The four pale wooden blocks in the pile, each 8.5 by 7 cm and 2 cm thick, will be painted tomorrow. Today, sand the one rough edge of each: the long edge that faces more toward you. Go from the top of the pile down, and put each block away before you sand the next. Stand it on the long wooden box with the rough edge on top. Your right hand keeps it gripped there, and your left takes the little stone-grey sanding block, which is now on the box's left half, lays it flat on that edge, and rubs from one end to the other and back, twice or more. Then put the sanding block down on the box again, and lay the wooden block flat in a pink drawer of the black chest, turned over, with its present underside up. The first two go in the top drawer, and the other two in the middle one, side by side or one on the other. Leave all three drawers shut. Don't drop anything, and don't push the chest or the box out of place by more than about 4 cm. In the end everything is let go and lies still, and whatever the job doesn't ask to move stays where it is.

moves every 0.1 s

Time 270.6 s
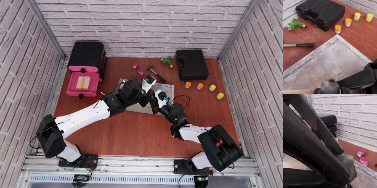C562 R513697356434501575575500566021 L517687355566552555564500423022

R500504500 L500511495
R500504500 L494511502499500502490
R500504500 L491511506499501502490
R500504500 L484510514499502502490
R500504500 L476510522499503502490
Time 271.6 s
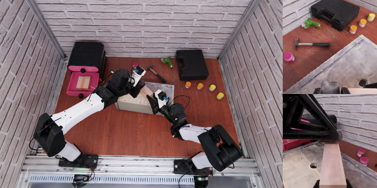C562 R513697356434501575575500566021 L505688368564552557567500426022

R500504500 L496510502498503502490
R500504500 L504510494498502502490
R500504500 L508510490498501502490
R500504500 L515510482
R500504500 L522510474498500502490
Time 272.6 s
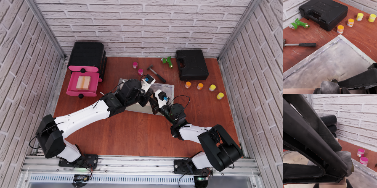C562 R513697356434501575575500566021 L516688356565552556565500424022

R500504500 L503510493
R500504500 L497510500498501502490
R500504499 L492510505499502502490
R500504500 L485510513499503502490
R500504500 L477510521499503502490
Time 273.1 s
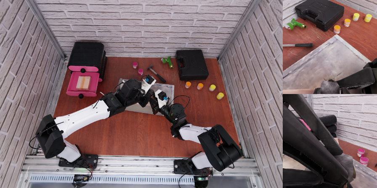C562 R513697356434501575575500566021 L516688357567552554564498423022

R500504500 L470510529499502503490
R500504500 L467510531499501503490
R500504499 L472512524499501504490
R500504499 L479513517498501504490
R500504500 L488507507498502504490
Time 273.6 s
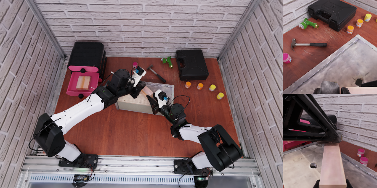C562 R513697356434501575575500566021 L506688367566551555565498424022

R500504500 L491501502497501505490
R500504500 L485492494499501504490
R500504500 L479483487500501502490
R500504500 L471491484504502499490
R500504500498501499490 L463501483506503498490
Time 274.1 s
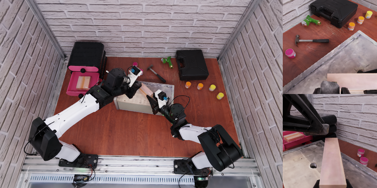C562 R513697356434501575575500566021 L499686365564553555566499425022

R500501500 L463524489505503498490
R500498500 L470537498504503498490
R500496500 L483536501504503498490
R501493500 L493530501504503498490
R501494500 L501516500504504498490
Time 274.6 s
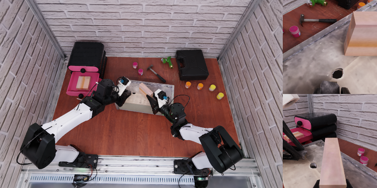C562 R513697356434503575575500566021 L487703363562556555567499426022

R501495500 L502511501503503498490
R501495499 L502507501502503499490
R501495499 L501505501502503499490
R501495499 L501502501502503499490
R501495499 L501502500502502499490
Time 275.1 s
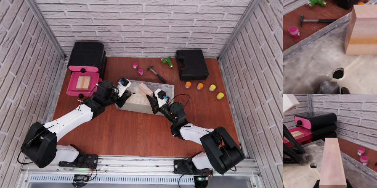C562 R513697356434504575575500566021 L487705363563554556567499425022

R501495499 L501502500
R502496499 L501503499
R501496500 L502501499
R501496500 L501501500
R501496500
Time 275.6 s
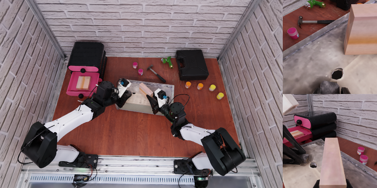C562 R513696356435505575576500565021 L487705363564553555565500424022

R501496500
R501496500
R501496500
R501496500
R501497500
R501497500
R500498500
R500498501
hold
R500498501
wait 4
R500498501
hold
